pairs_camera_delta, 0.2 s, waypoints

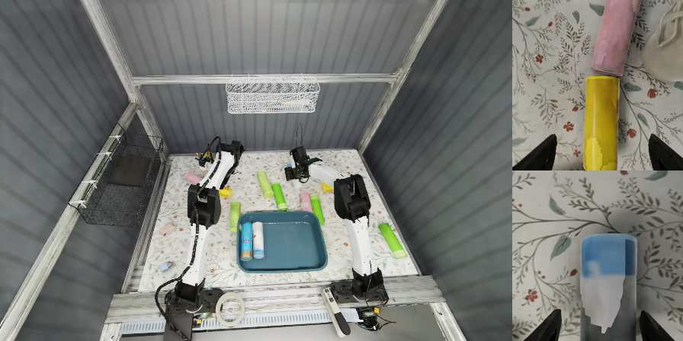R 198 21 1115, -10 16 98, 98 -16 13, 70. L -183 48 996, -46 45 76, 29 -73 61, 75. Camera 908, 0 -63 -77

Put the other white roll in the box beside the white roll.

R: position x=+3 y=+8 z=+6 rotation rx=-0.6 ry=+0.1 rz=+0.4 grip=+1 | L: position x=+0 y=+0 z=+0 grip=+1
